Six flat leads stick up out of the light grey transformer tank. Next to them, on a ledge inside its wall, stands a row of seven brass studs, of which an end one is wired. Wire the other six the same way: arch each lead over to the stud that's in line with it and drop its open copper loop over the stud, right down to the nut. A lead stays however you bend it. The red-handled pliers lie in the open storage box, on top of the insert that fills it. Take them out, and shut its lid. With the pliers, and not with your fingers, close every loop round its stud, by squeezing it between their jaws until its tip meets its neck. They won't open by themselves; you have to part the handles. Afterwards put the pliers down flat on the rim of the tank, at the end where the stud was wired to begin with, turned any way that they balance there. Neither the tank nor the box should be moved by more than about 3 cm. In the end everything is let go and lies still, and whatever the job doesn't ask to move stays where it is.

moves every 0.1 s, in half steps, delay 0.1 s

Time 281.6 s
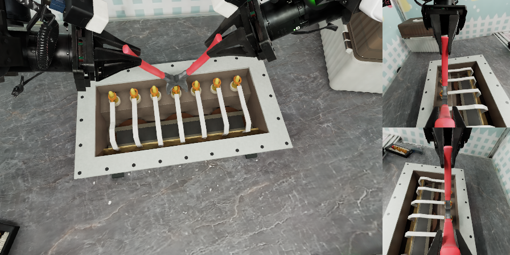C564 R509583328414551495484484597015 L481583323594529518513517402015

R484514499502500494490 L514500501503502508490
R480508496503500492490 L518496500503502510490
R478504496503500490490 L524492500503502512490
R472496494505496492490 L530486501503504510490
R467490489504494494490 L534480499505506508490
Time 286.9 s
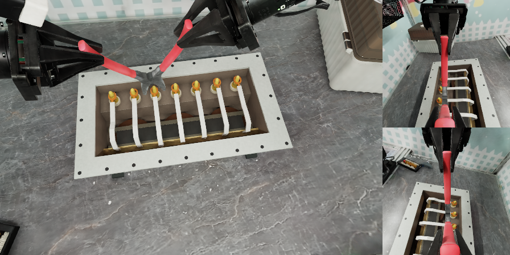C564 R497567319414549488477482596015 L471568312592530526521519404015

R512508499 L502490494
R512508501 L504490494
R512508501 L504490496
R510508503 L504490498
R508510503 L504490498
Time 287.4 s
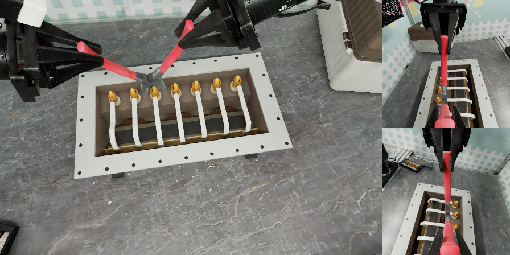C564 R497567318413548487476483596015 L471568311592530526522518404015

R508510503 L502490498
R506510502 L502492498
R504510502 L502492498
R504508502 L502492500
R502508502 L502492500
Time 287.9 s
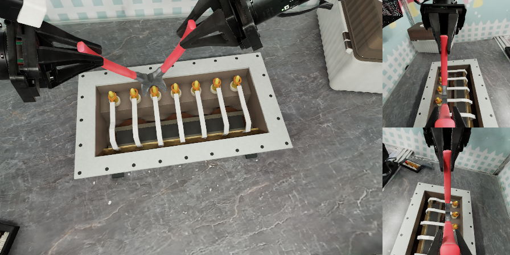C564 R498567318413548487476483596015 L471568311592530526521518404015

R502508502 L502492500
R502508502 L502492500
R500508502 L502492500
R500506502 L502492500
R500506502 L500492500
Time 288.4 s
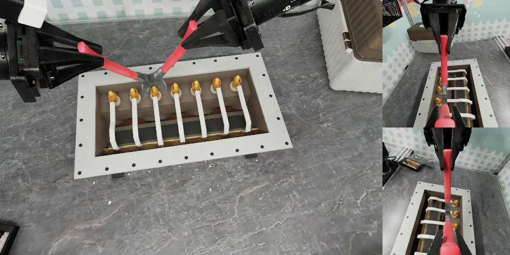C564 R498567318414549487476482595015 L471568311592530526521518404015

R500506502 L500492500
R498506502498500498514 L502490500
R498506502498500498506 L502488500
R498506502498500498524 L502486500
R492498497494498503517 L504484500
R512482499492498505511 L506484501506502499490
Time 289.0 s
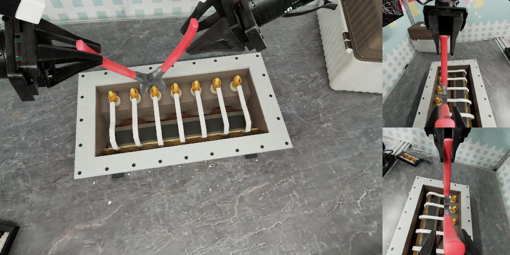C564 R499569319415552490476480595039 L471567311592530526522516404015

R534468503492498505500 L506484501506502499490
R552460506494498505500 L506486501506502499490
R558466505492496505500 L506484499508502499490
R556492499486496503500 L506484499508504499490
R555508495484494503500 L506484499510504499490
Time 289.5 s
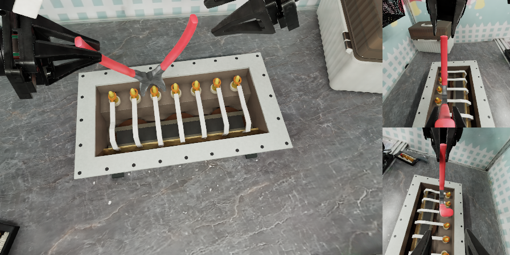C564 R510559322415552494479476595040 L471566312591530527523515404015

R557528491482498504500 L500486498501500492490
R559538493485500507500 L496492500493494487490
R561544493487502507500 L488500499484488479490
R561530491495502508500 L486508499478486472490
R559516489501502510500 L484512501475486468490
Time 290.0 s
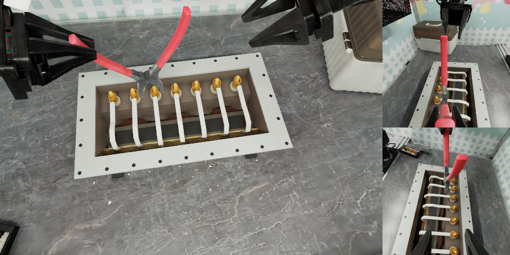C564 R525569323416554493482484597040 L468567312590528532532503405015

R557514487503504512500 L484508503475488466490
R557520489501504512500 L484502501477488466490
R559524493501504512500 L486498499477488466490
R558524497501504512500 L486496497477488466490
R557526495499504510500 L486498497477488466490
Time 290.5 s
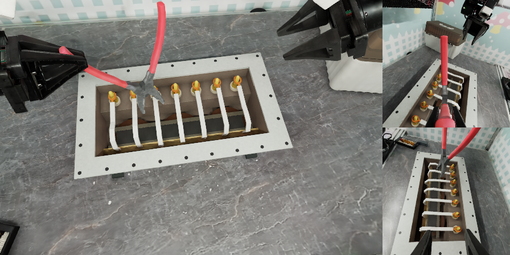C564 R540576323416554499488482598040 L463572313589520541545474415015

R533512491499502510500 L484500497477488466490
R509496489499498510500 L482502498477486468490
R491488487497498512500 L482502498478484470490
R487484487497498512500 L480500498478484470490
R487484487495498512500 L476504496478482472490
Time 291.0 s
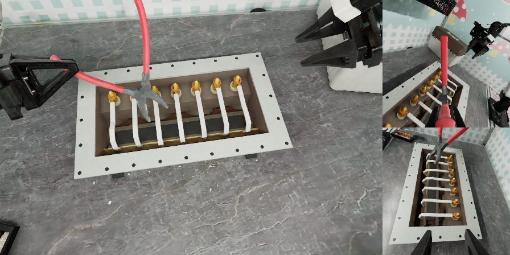C564 R546579324416554501489480597040 L458576313587512548546446430015

R487486487495500512500 L472510498476480472490
R489488489493500509500 L462520497474478472490
R491492491496500506500 L456528498474478474490
R494496498 L450532498474476474490
R496498498 L450536498472478474490
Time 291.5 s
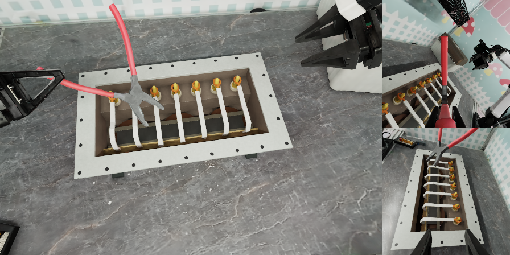C564 R545577322413550500490481598040 L450580312581507557542425449015

L450544496470478473490
L450550496468478471490
L450556494466478471490
L450558494466478471490
L450556494466478471490
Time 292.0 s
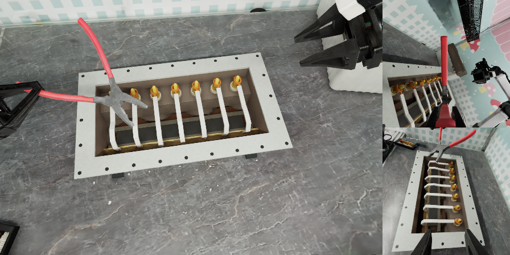C564 R545577322413549500490482598040 L438587311574507567533410473015

L452556494466478473490
L453560492464478471490
L456560492464480473490
L470554494470486477490
L479554492472488478490
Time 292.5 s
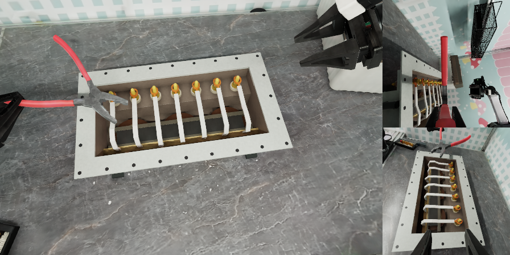C564 R545577322413549500490482598040 L428593310565509575521402494015

L483552493474490480490
L483554491474490480490
L487552491475490482490
L495544492481494486490
L501542492487496491490
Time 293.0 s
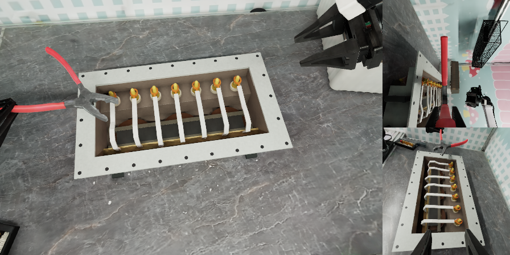C564 R545577322413549500490482598040 L423597309562512578512401505015

L502544494489498493490
L504548494491498493490
L504550494492498495490
L505546492494498498490
L504534494
